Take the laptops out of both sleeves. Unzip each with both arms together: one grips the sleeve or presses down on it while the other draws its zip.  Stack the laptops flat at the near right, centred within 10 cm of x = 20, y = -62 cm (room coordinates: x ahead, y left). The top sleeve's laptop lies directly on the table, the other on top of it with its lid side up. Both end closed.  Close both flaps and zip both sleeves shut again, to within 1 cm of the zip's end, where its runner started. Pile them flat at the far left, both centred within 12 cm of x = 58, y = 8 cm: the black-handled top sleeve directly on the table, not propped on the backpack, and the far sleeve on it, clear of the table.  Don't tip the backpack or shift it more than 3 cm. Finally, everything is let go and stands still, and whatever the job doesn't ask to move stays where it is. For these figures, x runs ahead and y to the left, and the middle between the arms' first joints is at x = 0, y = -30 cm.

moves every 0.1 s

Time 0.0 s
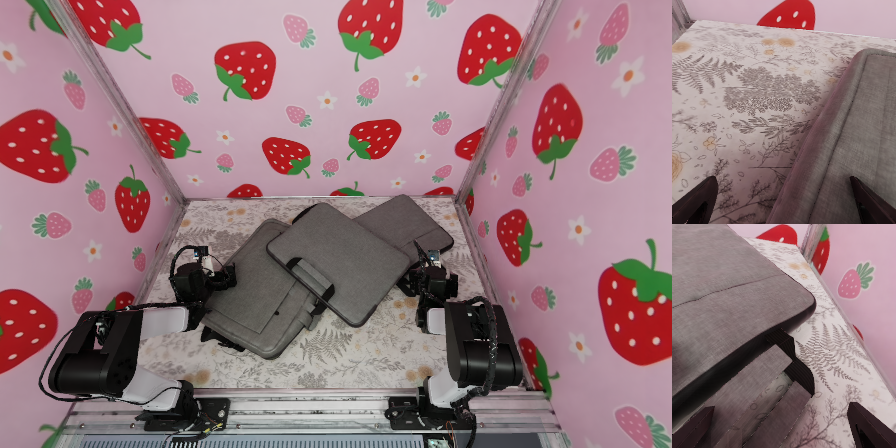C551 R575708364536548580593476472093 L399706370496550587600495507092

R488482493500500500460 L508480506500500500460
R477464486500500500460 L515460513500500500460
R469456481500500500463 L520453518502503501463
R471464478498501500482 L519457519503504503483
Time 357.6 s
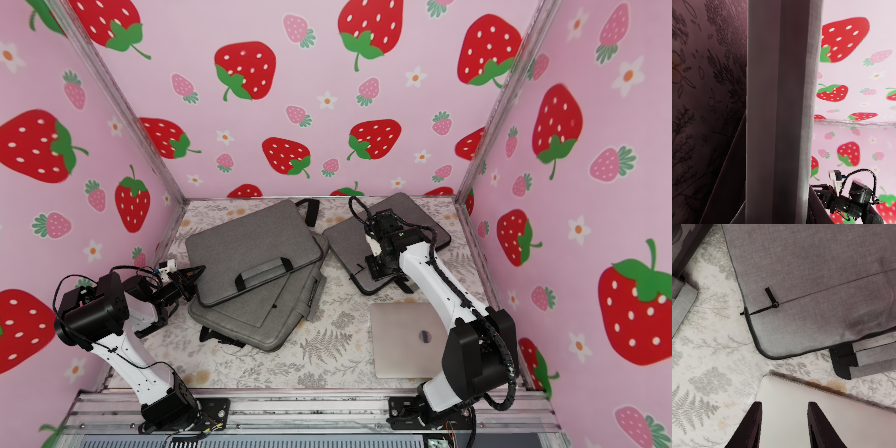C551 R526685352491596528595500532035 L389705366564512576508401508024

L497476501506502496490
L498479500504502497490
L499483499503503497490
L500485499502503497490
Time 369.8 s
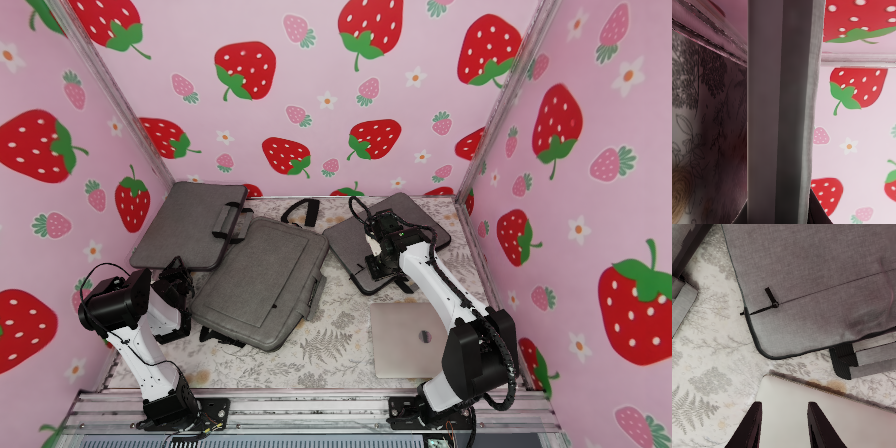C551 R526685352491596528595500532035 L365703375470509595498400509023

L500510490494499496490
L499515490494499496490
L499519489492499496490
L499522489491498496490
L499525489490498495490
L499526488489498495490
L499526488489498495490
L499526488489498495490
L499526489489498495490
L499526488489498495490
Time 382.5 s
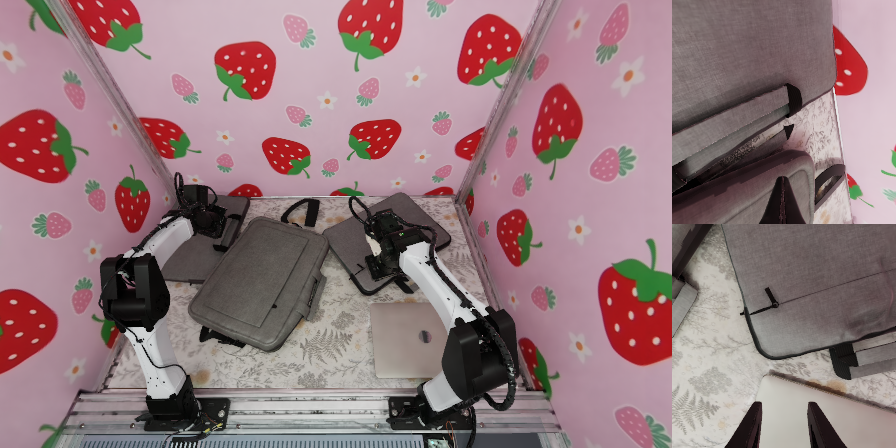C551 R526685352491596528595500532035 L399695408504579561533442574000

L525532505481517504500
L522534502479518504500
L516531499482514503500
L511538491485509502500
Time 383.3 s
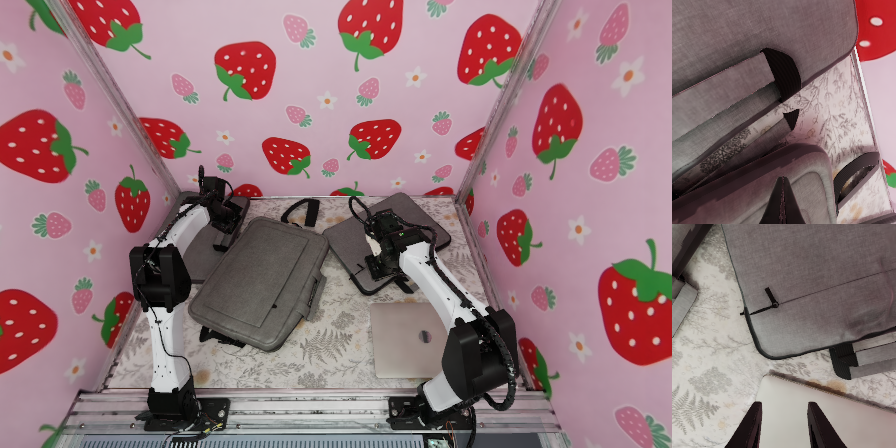C551 R526685352491596528595500532035 L407703413509587548549454574000

L502534492493501500500
L502532494494501500500
L502533494494501500500
L502533495494501500500
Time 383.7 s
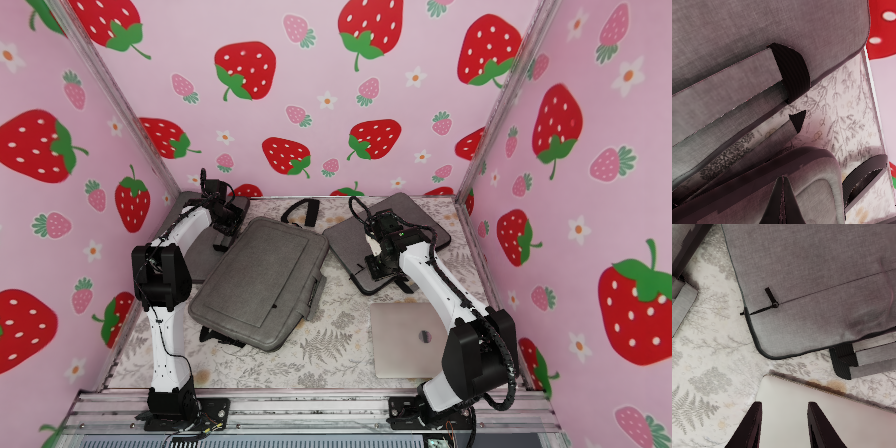C551 R526685352491596528595500532035 L407706413510588547549455574000

L502533494494500500500
L502532494494500500500
L502528493494500500500
L501525493494500500500
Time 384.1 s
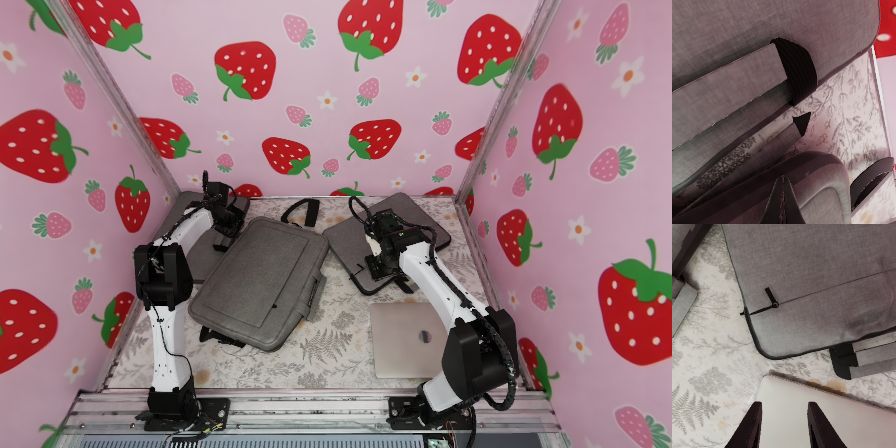C551 R526685352491596528595500532035 L408709413510588547549455574000

L501524492494500500500
L501524492494500499500
L501524492494500499500
L501523492494500499500
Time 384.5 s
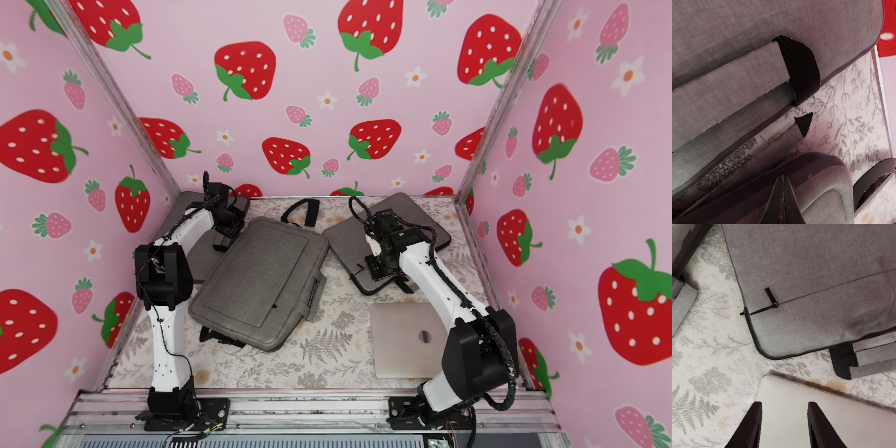C551 R526685352491596528595500532035 L408710413510588546549455575000

L501520493495500500500
L500514495496500500500
L500505497
hold
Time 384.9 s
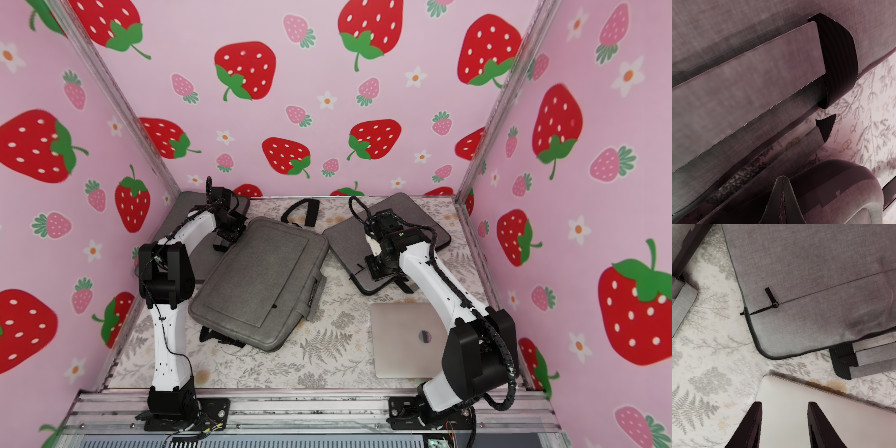C551 R526685352491596528595500532035 L408715412510590543550458576000

L500498499
L500498499
L500498499
L500498499
L500498499
L500498500
L500498500
L500497501
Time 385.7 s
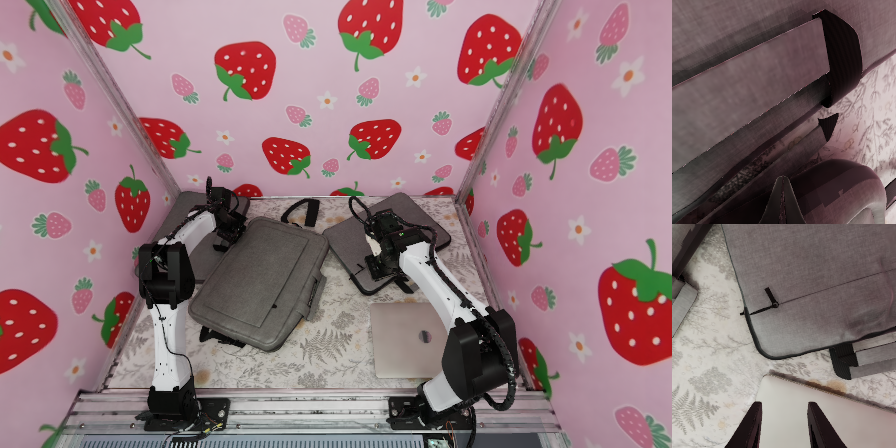C551 R526685352491596528595500532035 L408715411510590542550459577000

L500497501
L500497501
L500497502
L500497502
L506496501
L512495500
L516495500
L518495499
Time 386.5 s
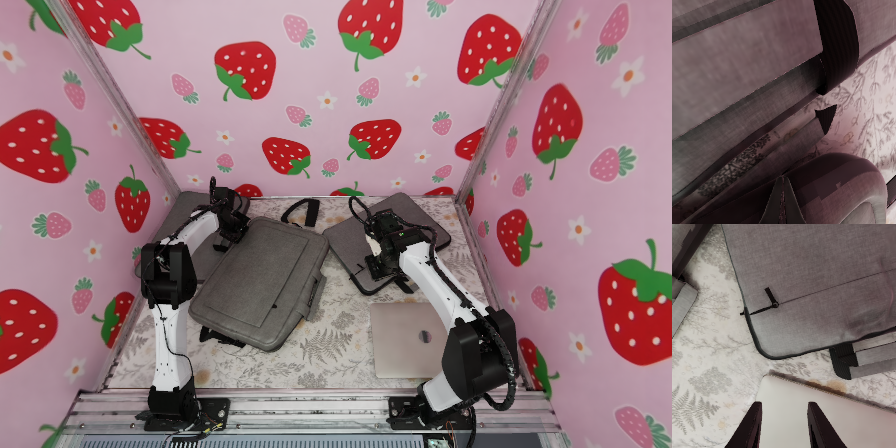C551 R526685352491596528595500532035 L410715411509590542550460576000

L517495498
L522495497
L526495497
L531496496501502497500
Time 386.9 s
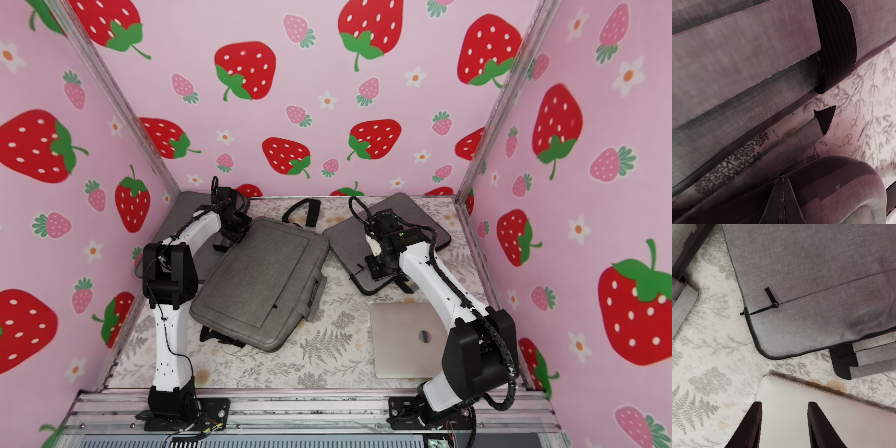C551 R526685352491596528595500532035 L411715411506590543549460577000

L529496495501502497500
L527497494500502497500
L525498493499502496500
L525499492499502496500
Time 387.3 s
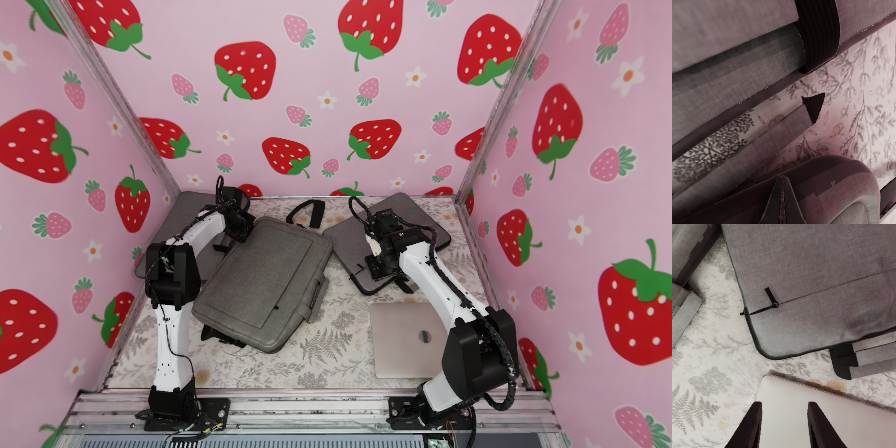C551 R526685352491596528595500532035 L414714412506590544549459577000

L523499492499502496500
L525499491499502497500
L527499491499503497500
L527500491498503496500
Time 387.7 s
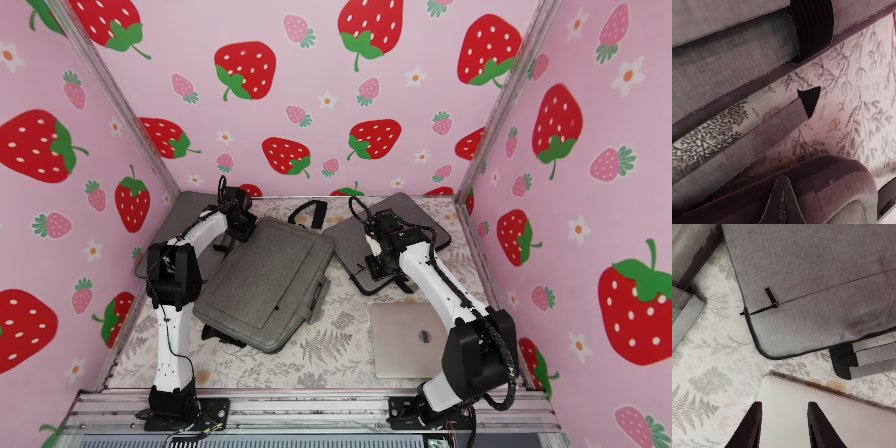C551 R526685352491596528595500532035 L416714412505589545549459577000

L524500491498503496500
L521501491498503496500
L519501491498503496500
L519501491498503496500
L519501491498503496500
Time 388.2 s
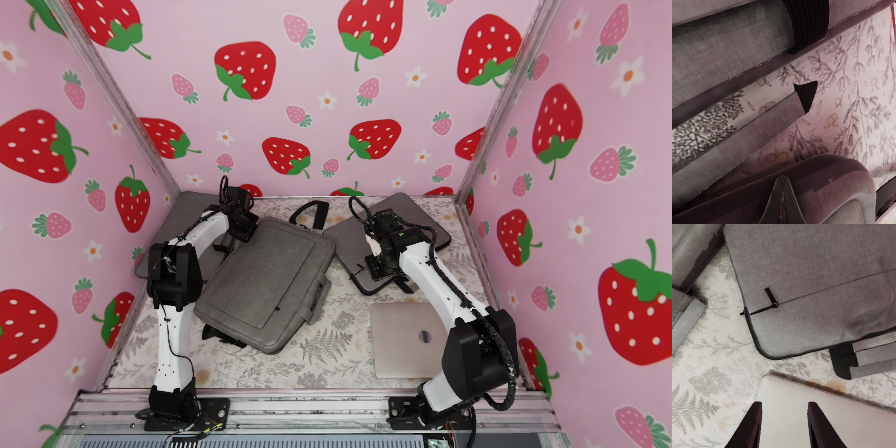C551 R526685352491596528595500532035 L418714411505589545549459577000

L519501491498503496500
L517502491497503497500
L513502492497502497500
L507503494497501498500
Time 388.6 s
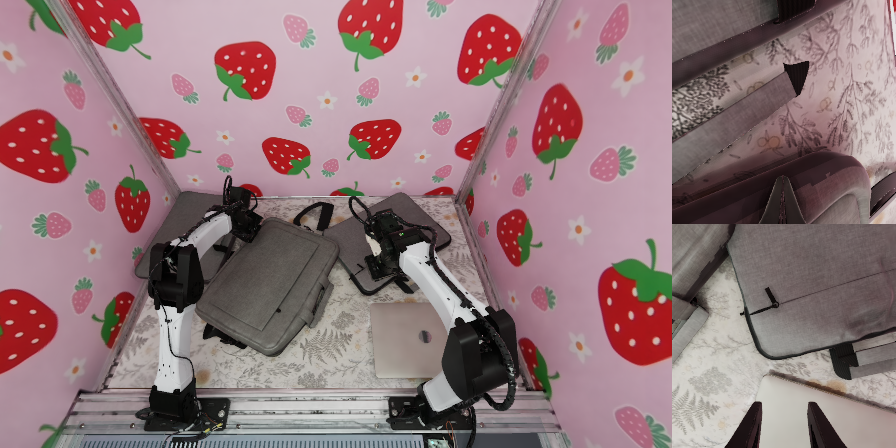C551 R526685352491596528595500532035 L421713411508589545550457575000

L502504494497501498500
L502504495
L502503496
L501503496
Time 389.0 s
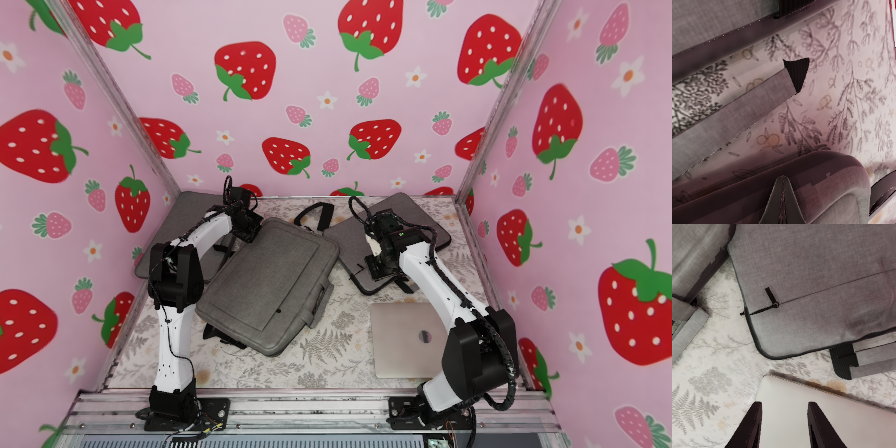C551 R526685352491596528595500532035 L422713411509589545549457576000

L500503497
L500503497
L500503497
L500503497
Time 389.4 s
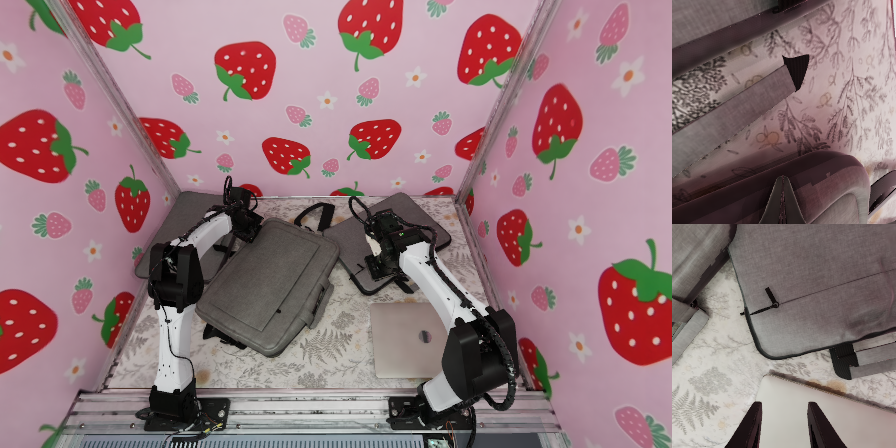C551 R526685352491596528595500532035 L423713410510589545549457575000

L499503498
L498503498
L497503499
L497503499
L497503499
R514494498501505500524 L494495499499499502536
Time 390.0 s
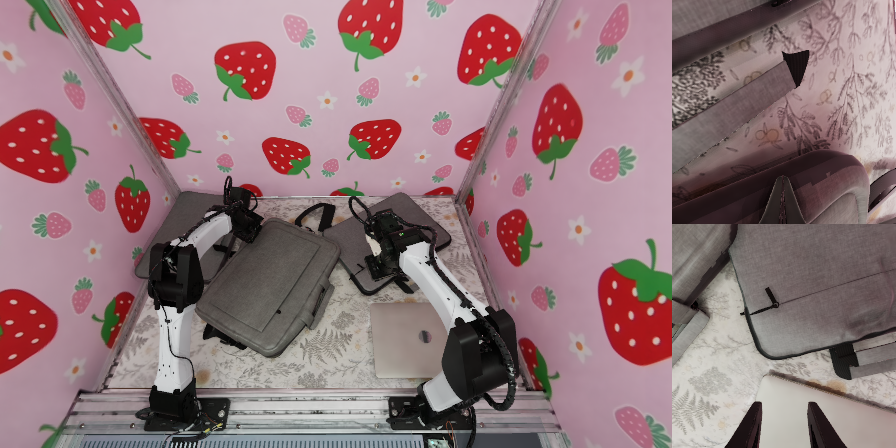C551 R527685352491596528595500531041 L423713410511589544549456575006

R528488495502511501524 L491487499499499502536
R536484493502514501513 L488483498499499502524
R539481489503516500500 L491472494
R539482486503516500500 L496459492501500502500
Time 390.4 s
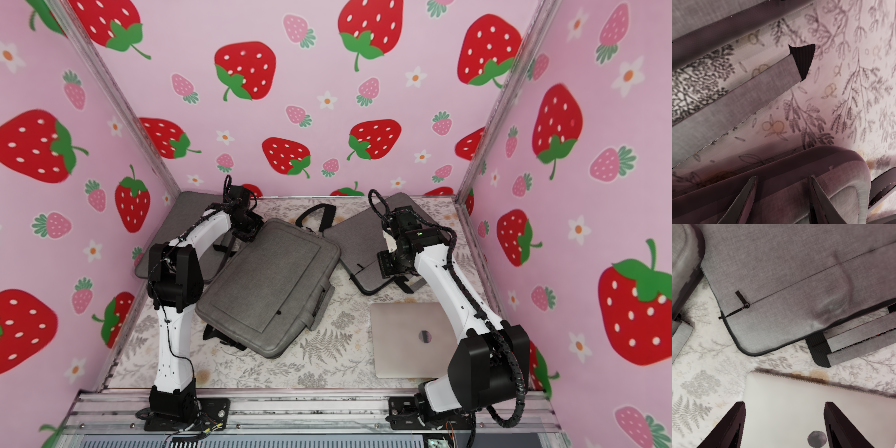C551 R536681352493594532598500520059 L423712408512591541550459577035

R538485486502516499500 L499449493503500502500
R541486486501517499500 L503451496507505504500
R541485486501517499500 L507456500511510505500
R539486487501516499500 L506463504513513506500
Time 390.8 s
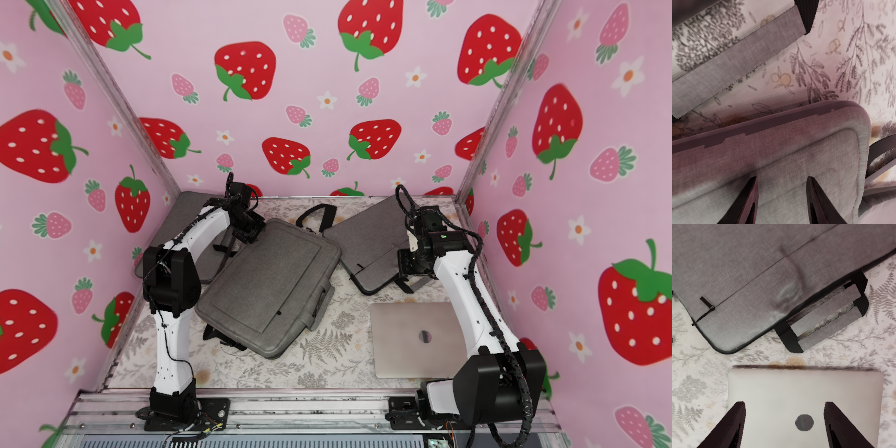C551 R550676349500593536600500500059 L429705399516593532556464575035

R539482488503516499500 L501468508515513508500
R539479489504516499500 L499469512517513509500
R538478490504516499500 L499468514518513509500
R525481493504511499500 L506465515520516509500
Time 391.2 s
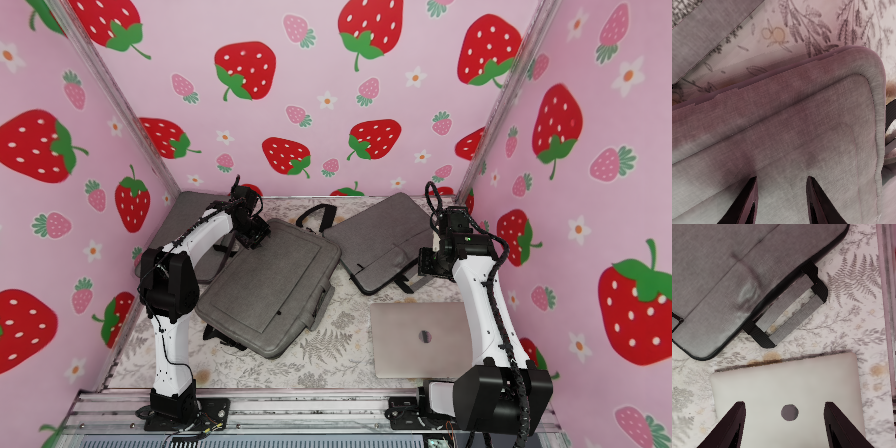C551 R562672346506593537599500483059 L434704393519594528569467564035

R512487496503505499500 L511463515522519509500
R503492497 L515463513523521509500
R502492499 L518463513523522509500
R501492499 L521464515523522508500
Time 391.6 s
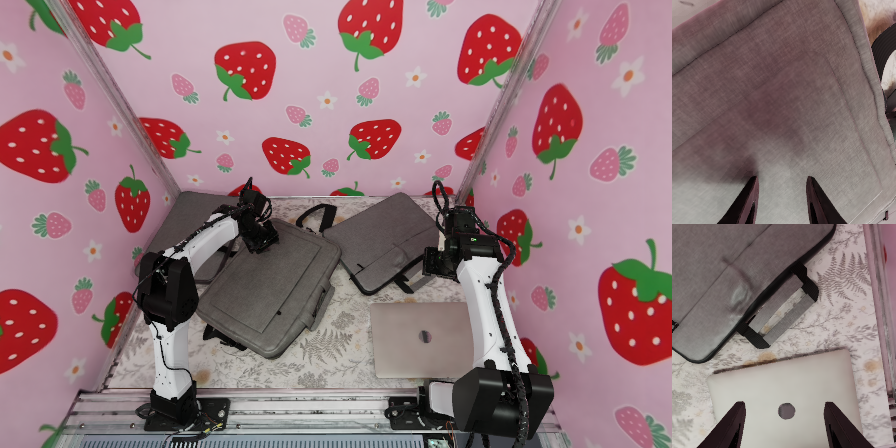C551 R564671345507593537598500480059 L443702386522594527584467543035

R501492499 L522465516523522508500
R501493500 L523468515523522507500
R501494500 L523469514523522507500
R501497500 L524469514523522507500
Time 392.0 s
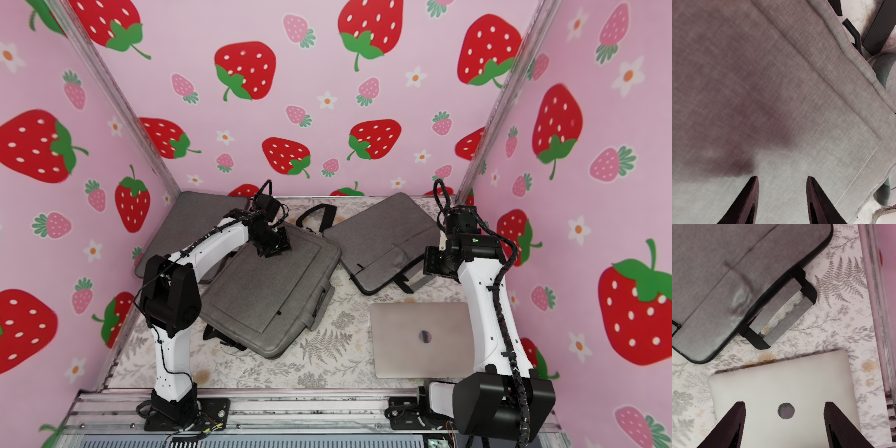C551 R564669345508592539598500480059 L454701380526593525594469517035

L525468515523522506500
L525469516523522506500
L525470515523522505500
L525471515523522505500
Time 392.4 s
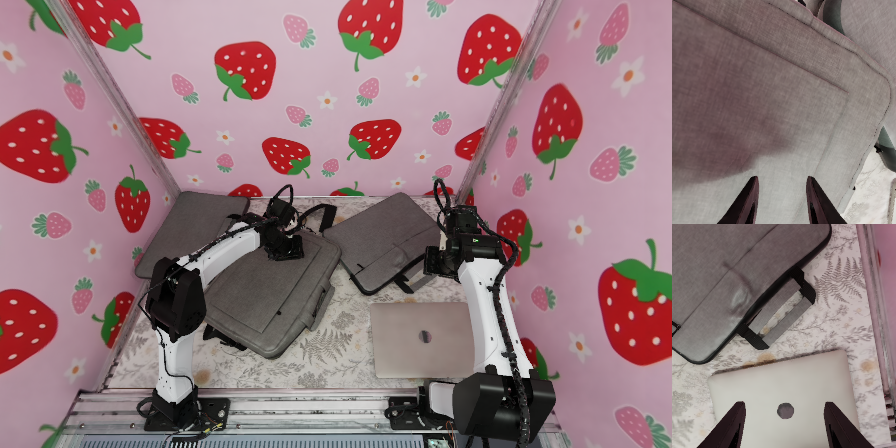C551 R564669345508592539598500480059 L465701374529593522596473489035

L526473515522522504500
L527475515522522504500
L528478515522522504500
L530482516521522504500
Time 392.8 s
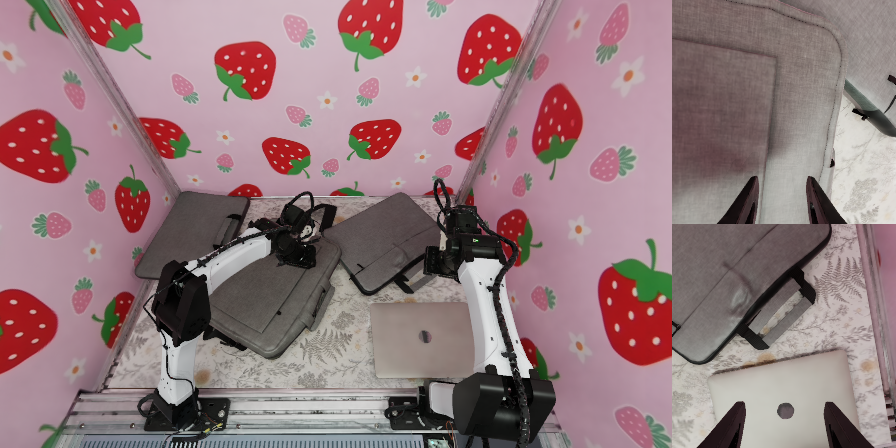C551 R564669345508592539598500480059 L475700367531593519590478462035

L532486516521522504500
L533491518520523503500
L534499517519522504500
L532503518518521504500
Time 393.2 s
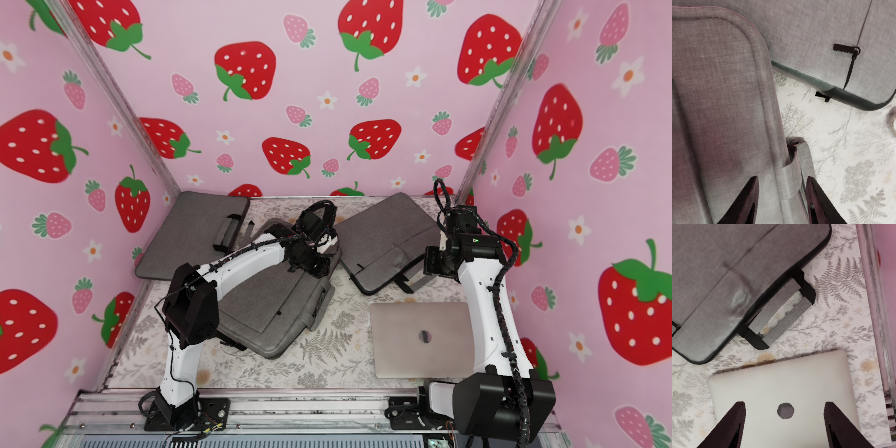C551 R564669345508592539598500480059 L486702361533593516577483438035

L529502520518518503500
L525498523518515502500
L516492529517508500500
L514491532516506499500
